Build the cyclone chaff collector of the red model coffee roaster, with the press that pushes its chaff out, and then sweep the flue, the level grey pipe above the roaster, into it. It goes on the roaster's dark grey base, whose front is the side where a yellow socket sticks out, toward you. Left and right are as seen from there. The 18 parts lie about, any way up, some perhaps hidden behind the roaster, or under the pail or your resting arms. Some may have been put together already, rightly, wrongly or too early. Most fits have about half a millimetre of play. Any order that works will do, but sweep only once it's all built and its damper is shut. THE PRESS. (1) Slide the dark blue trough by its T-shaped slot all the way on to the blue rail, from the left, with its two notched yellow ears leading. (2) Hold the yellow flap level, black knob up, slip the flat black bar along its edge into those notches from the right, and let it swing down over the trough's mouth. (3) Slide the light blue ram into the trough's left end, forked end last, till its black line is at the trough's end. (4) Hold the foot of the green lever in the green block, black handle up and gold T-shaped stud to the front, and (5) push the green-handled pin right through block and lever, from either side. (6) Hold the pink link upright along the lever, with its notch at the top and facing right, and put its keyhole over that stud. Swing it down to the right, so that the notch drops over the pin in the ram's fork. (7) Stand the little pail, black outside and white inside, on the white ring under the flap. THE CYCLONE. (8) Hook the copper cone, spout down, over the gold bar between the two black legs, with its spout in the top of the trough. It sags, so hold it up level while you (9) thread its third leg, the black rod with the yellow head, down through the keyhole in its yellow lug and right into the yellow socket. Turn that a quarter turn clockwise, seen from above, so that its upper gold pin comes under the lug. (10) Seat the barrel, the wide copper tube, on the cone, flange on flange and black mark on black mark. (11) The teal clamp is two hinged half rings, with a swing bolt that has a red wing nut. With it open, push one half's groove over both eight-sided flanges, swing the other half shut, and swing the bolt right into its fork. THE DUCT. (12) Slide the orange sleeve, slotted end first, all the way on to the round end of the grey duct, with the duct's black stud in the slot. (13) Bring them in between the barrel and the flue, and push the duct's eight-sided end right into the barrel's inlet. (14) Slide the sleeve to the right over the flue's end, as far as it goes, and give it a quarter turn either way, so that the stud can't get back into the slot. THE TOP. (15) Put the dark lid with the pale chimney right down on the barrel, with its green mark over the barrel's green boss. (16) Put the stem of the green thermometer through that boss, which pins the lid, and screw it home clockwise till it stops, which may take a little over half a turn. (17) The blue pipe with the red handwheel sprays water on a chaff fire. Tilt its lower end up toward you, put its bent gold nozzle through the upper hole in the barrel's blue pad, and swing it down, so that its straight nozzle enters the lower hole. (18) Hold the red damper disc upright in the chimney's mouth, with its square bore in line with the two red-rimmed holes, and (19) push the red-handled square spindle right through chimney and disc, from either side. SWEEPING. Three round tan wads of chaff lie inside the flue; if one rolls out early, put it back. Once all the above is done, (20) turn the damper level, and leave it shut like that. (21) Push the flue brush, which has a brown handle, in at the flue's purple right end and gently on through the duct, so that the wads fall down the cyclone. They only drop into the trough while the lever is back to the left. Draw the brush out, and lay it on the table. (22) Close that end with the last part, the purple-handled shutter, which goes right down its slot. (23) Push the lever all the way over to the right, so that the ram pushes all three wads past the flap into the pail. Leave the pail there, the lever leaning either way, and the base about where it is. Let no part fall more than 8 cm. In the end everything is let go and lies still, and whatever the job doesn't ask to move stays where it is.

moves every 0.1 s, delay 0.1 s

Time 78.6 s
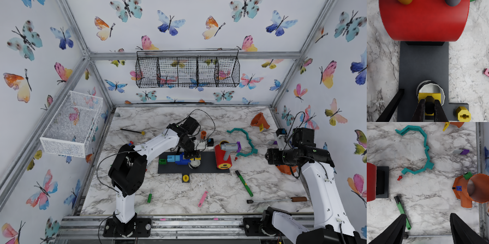C551 R600675342499588547600501500065 L519695353549587500502498400013

L501499501
hold
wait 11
L499500499500500498490
L498501500501500497490
L498501499501500497490
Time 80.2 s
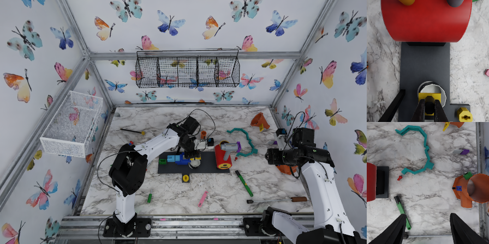C551 R600675342499588547600501500065 L519695355550587501502499400013

L498501497
L499499496
L500497496
L499498495
L499497496
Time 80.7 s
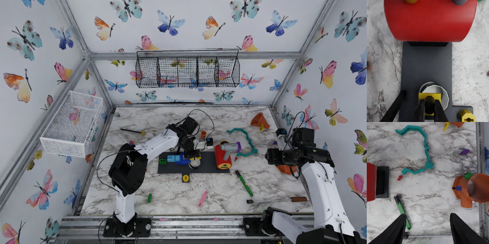C551 R600675342499588547600501500065 L519696355551586501503499400013

L499495497
L501493499
L501495499
L500498499
hold
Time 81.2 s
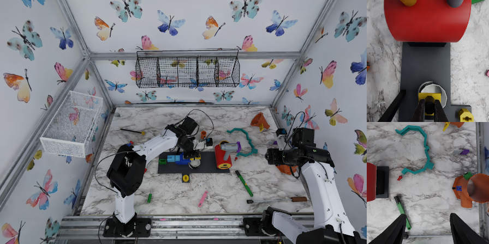C551 R600675342499588547600501500065 L518695354552586501502500400013

L500502499
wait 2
L500501499499501500490
L499502499
L498502499
L497502500
L496502500
L496503500
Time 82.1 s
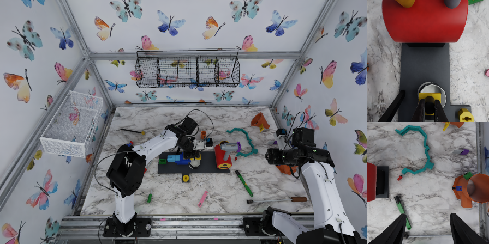C551 R600675342499588547600501500065 L519695354552585500501500400013

L496503500
L496502500
L497502501
L497501501
L497501500
L498501499
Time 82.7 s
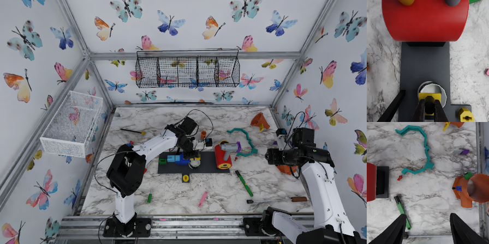C551 R600675342499588547600501500065 L518695354552585500501500400013

L499501499
hold
hold
hold
hold
